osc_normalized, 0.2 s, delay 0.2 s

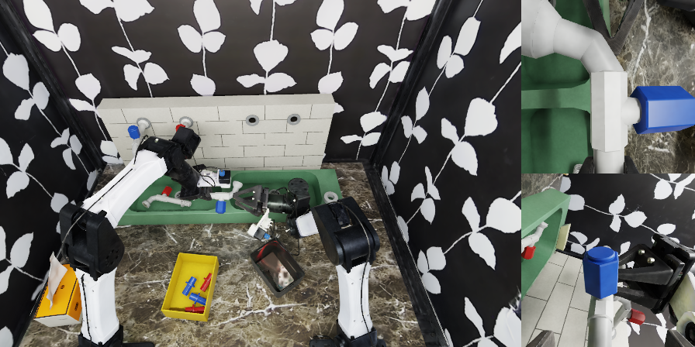R 380 -14 190, 11 99 4, -37 1 93, 78. L 395 79 195, 13 -38 -91, -99 4 -16, 18. Camera -143 -71 889, 67 -1 -74, -1 -100 0

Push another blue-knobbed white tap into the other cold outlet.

[0.006, 0.028, 0.000, -0.009, 0.002, 0.000, -0.66, 0.001, 0.003, -0.012, 0.005, 0.000, 0.003, 1.00]
